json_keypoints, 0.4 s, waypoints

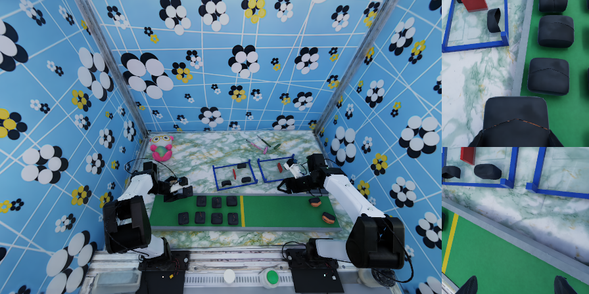R 269 -231 123, 24 50 -83, 30 -86 -42, 66. L 268 242 99, 18 -69 -70, -98 -14 -11, 52. Camera -112 64 893, 63 0 -77, -1 -100 -1
{"right": {"points": [240.1, -290.7, 223.3, 256.3, -194.1, 141.6, 281.9, -267.9, 104.9]}, "left": {"points": [247.1, 324.3, 183.5, 232.7, 236.5, 95.3, 303.7, 246.5, 103.2]}}

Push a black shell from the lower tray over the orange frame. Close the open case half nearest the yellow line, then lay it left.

{"right": {"points": [214.0, -330.4, 208.2, 235.1, -252.7, 109.4, 257.7, -332.8, 88.5]}, "left": {"points": [234.4, 333.7, 163.6, 210.5, 247.1, 79.0, 268.5, 251.2, 78.3]}}
